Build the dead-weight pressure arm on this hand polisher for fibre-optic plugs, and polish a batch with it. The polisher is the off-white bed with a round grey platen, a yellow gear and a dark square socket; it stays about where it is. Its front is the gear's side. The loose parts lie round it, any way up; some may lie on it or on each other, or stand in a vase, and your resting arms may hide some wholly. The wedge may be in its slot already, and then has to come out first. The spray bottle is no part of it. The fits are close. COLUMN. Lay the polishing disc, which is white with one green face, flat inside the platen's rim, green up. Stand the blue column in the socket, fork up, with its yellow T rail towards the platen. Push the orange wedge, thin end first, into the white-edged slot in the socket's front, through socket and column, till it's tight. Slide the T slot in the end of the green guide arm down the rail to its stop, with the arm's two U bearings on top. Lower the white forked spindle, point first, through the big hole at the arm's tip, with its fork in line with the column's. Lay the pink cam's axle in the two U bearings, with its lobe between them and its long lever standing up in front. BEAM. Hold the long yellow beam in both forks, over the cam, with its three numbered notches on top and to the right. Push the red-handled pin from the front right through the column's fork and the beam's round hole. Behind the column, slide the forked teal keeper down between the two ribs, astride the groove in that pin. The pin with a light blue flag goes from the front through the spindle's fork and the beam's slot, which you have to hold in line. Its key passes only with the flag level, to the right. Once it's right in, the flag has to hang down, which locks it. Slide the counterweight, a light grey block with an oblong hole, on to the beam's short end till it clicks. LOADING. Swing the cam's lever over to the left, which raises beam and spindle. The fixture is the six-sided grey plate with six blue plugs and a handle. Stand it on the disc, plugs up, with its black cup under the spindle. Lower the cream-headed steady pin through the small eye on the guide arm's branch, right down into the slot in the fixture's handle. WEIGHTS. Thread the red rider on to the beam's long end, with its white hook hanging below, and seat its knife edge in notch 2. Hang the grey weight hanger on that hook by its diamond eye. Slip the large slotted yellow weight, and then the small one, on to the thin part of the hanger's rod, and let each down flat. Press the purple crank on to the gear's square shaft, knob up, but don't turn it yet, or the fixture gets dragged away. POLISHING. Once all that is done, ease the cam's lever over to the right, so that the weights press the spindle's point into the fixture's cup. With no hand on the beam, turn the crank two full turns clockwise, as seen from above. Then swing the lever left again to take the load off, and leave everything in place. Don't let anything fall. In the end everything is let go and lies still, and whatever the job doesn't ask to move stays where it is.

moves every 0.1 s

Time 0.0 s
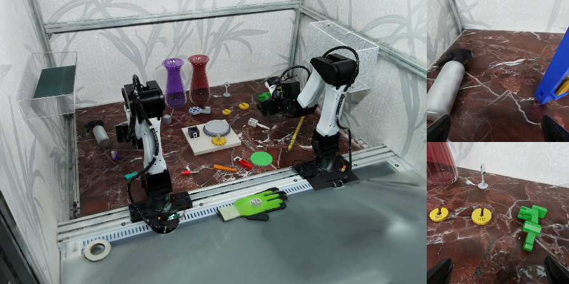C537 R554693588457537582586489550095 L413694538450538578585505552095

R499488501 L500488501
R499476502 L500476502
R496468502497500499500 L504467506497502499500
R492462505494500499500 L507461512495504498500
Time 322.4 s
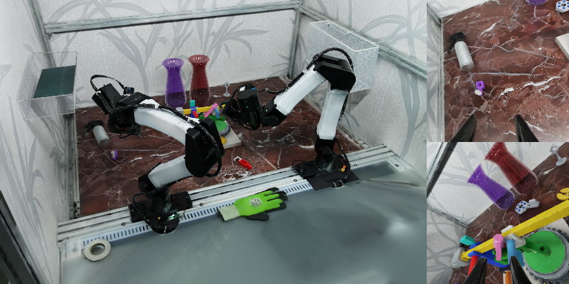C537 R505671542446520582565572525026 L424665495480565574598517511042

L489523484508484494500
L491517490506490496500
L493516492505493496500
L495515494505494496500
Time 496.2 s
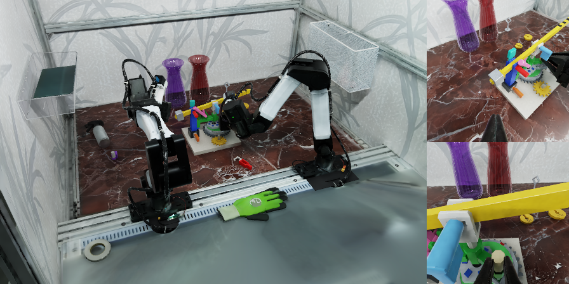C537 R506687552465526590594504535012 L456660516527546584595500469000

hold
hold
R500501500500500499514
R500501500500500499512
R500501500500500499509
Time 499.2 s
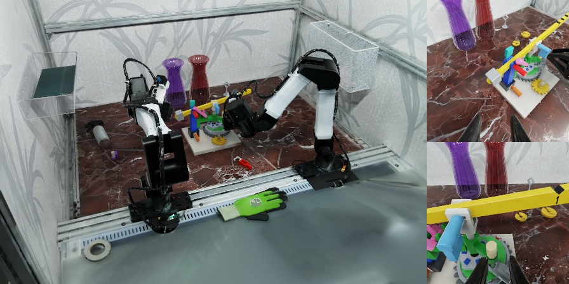C537 R511681547465527590594503535023 L458661517531550581593500464031

R525477511494492493500 L519504508493511509500
R527483517493491489500 L517505506493510510500
R519496514494492487500 L511503503495507508500
R520500507493489486500 L511504502495507509500
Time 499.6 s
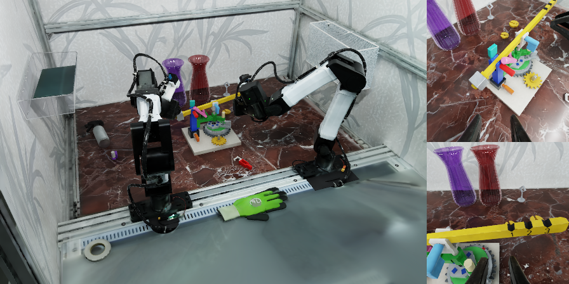C537 R519672552463531587592503538023 L464663520536557574589504454032

R524501503492487486500 L513506502495509510500
R533495505492487487500 L517507504494511511500
R523497503494489490500 L512505502495508508500
R522503498493487489500 L511506501495507508500
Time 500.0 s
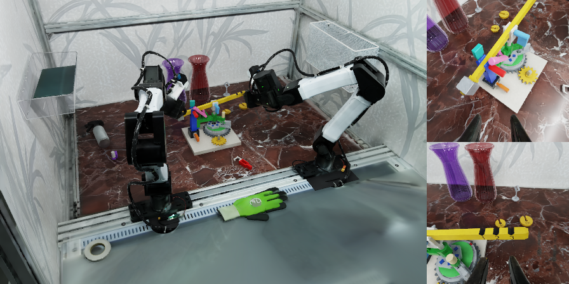C537 R529666555459538583590500544023 L469664521538564567583507445032

R526509495492485487500 L513506500495509509500
R535505495492485487500 L517507502494511511500
R537501491492482490500 L522510502494514513500
R535504486491478490500 L524512500493515514500
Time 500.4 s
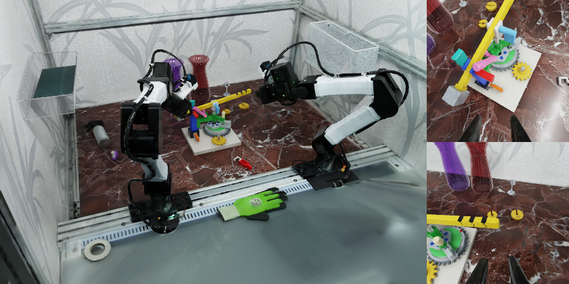C537 R543663556455545577586497551023 L475667522540571558575511434032

R523510486491480490500 L517510499495511512500
R515511484492477492500 L517510498495512513500
R511508484492475494500 L520511497494514514500
R510500487495474498500 L525513497494517516500
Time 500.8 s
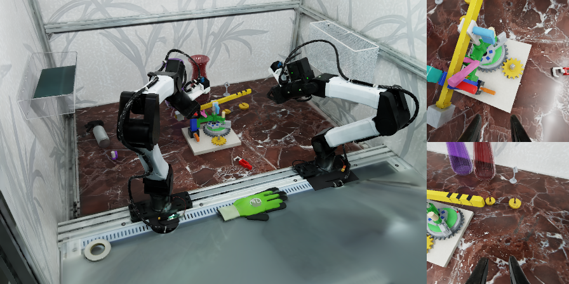C537 R553666555449554568579497561023 L483669523540578548562516423032

R507491488498472502500 L527516495493519517500
R501480486503470506500 L525517492494519518500
R499472486506470509500 L524516492494519518500
R492473486506474508500 L524516490495519518500
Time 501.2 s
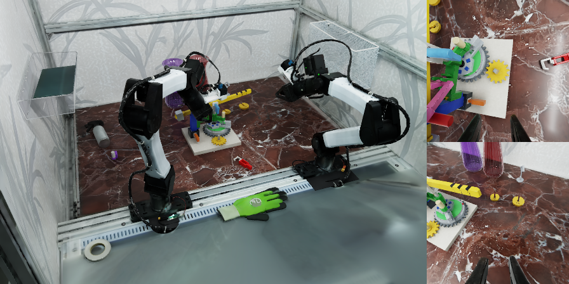C537 R560663554438552559569500572023 L494674522536586536542519411032

R487478486505479506500 L523516489495519518500
R485484488504484504500 L523516487496519518500
R488487492503489503500 L522516486496520518500
R492488496503492503500 L521516485496520518500
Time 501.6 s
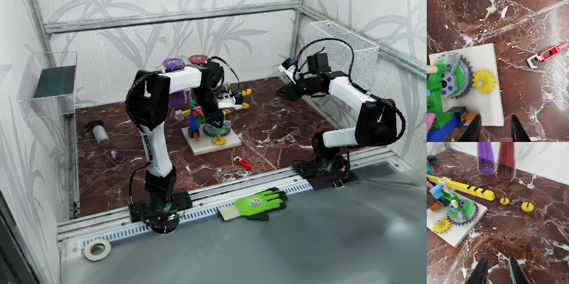C537 R558661552431549553561501579023 L503678519529592526519521404032

R493488497503493503500 L520516485497520519500
R494490498503495502500 L519517483497520519500
R496493499502497501500 L519517482497521519500
R498497501 L517516481497521519500
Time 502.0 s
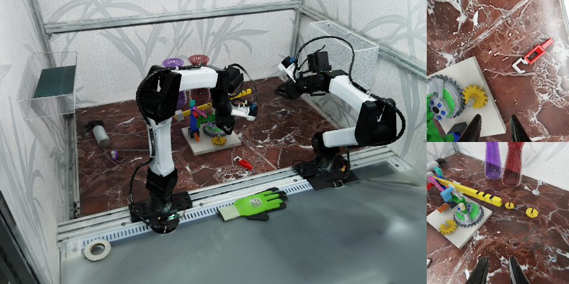C537 R557659551427547550557500582023 L513683515519596520494521402032

R500498502 L517516481498521519500
L515516479498521519500
L515516478498521519500
L513516478499521519500
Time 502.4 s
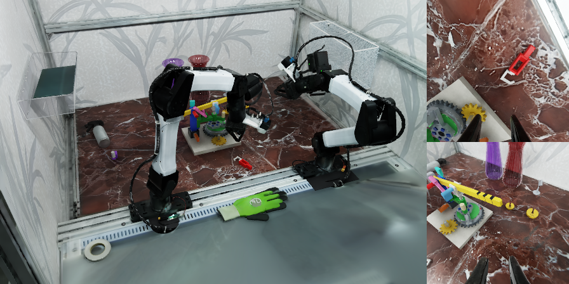C537 R556659551427547550556500583023 L521687510509598516470518406032

L513516477499521520500
L511516476500521520500
L511516476500521520500
L508516477500521519500
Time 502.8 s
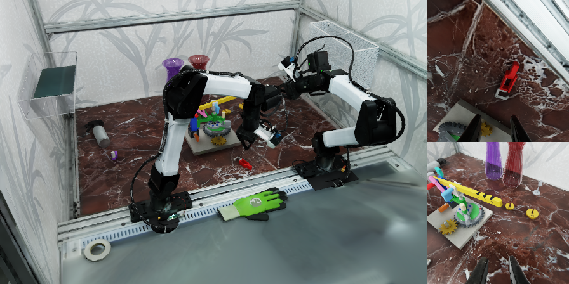C537 R556659551427547550556500583023 L530691503499599517448514416032

L505515479500519518500
L500512483500515516500
L496512488500512514500
L493513492500509512500
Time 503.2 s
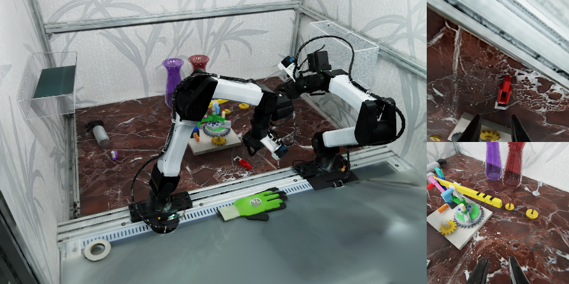C537 R556658551427546550556500583023 L534695499493598519435510424032

L492513493499507511500
L492513493499506510500
L493513493499506509500
L493513493499506509500
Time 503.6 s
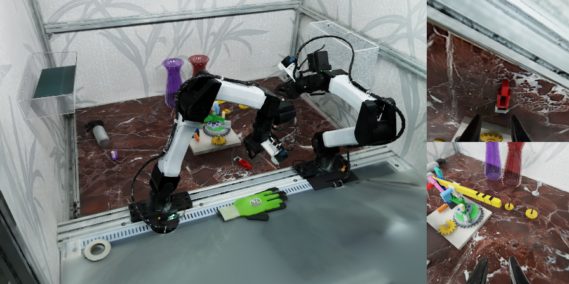C537 R556658551427546550557500582023 L534697498490597520431507428032

L493514493499505509500
L492514493499505509500
L491512493499504508500
L490509494499503507500
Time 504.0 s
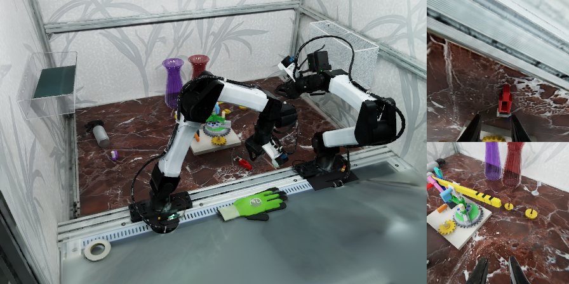C537 R557658551427546550557499582023 L535699498489597521429507430032

L489508494499502507500
L488508494498502508500
L488508494498502508500
L488507494498502508500
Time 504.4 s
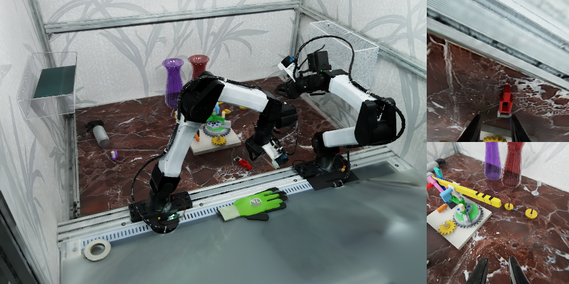C537 R557658551427546550557499582023 L535700498488597521428506431032

L488507494498502507500
L490504495498501505500
L493502497499500504500
L497500499
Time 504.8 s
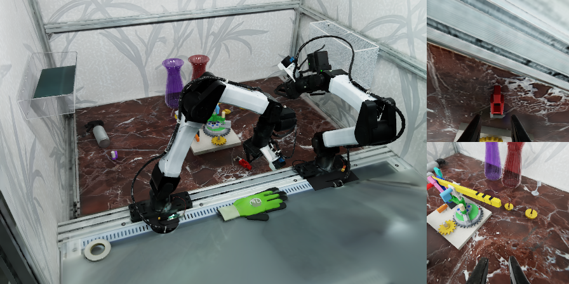C537 R557658551427546550557499582023 L532701496483597520427501432032

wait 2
L502498501
L503498501
L503498501
L503498501
L503498501
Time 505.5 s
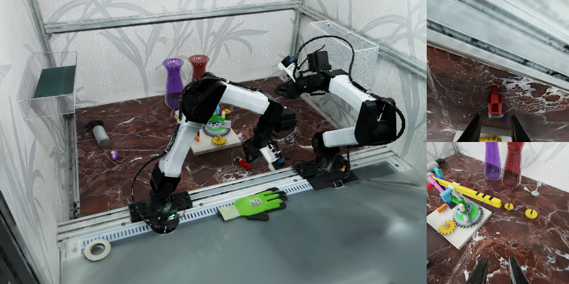C537 R557658551427546550557499582023 L532701496482596520427500432032

L502499501
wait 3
L499506502
L498512504
L497518505
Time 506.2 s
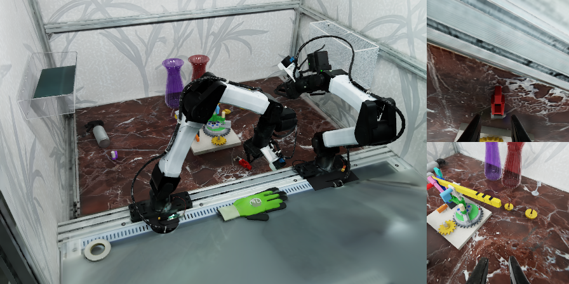C537 R557658551427546550557499582023 L533702496484597520427502432032

L495522503
L494520503
L495517504
L496514505
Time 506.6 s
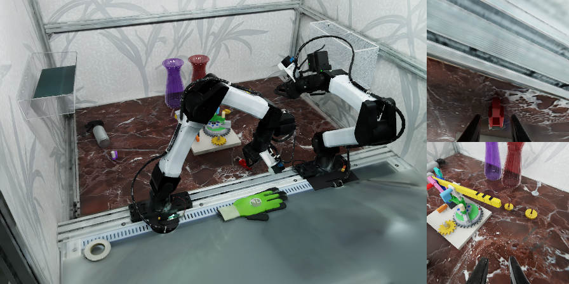C537 R557658551427546550557499582023 L532706497483597520427502431032

L496513505
L495514504
L494515504
L493515503
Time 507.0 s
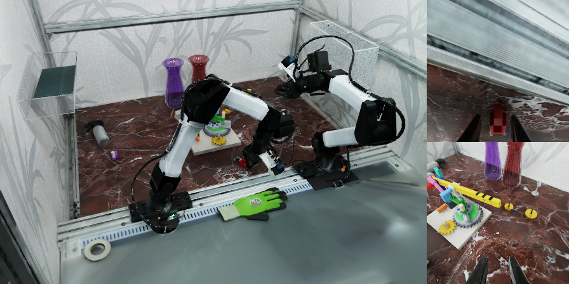C537 R557658551427546550557499582023 L532709497484597520428502431032

L494512503
L495508503
L495506503
L495506502
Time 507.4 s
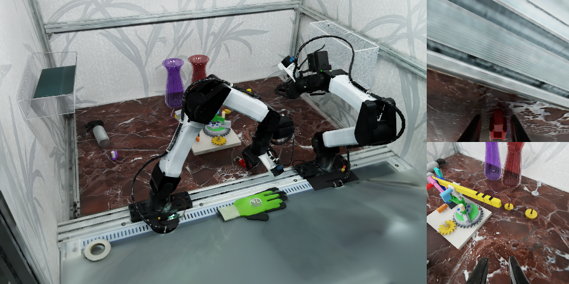C537 R557658551427546550557499582023 L532710497484597520428503431032

L495505502500501502468
L494506502499501502468
L494505501499501502488
L495505500499501501492
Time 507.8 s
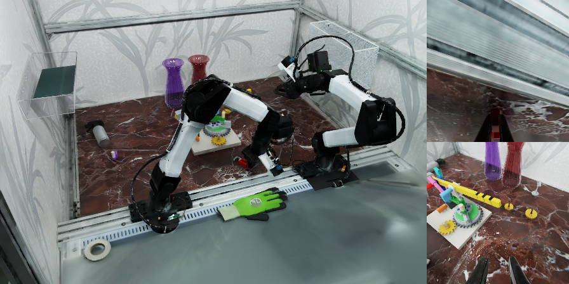C537 R557658551427546550557499582023 L532710498484596521427502432009

L496505500499500501492
L496505500499500501492
L496505499
L496505499
L496505499
L496505499
L496505499
L496505500
L496505499
L496505499
L496505499
L496505499
L496505499
L496505499
L496505499
L498497500500499500492
L501489500500500499492
L502476502500497496492
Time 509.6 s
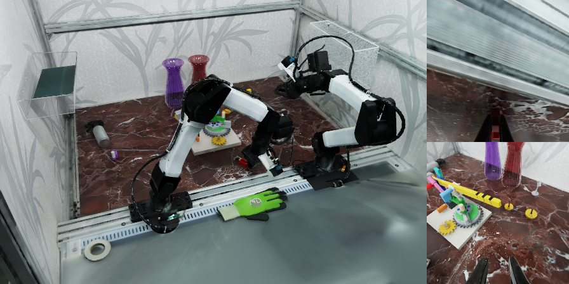C537 R557658551427546550557499582023 L532710498484596521426502433009

L504463504500494492492
L508461508500489486492
L513462511500485480492
L515468512499482476492
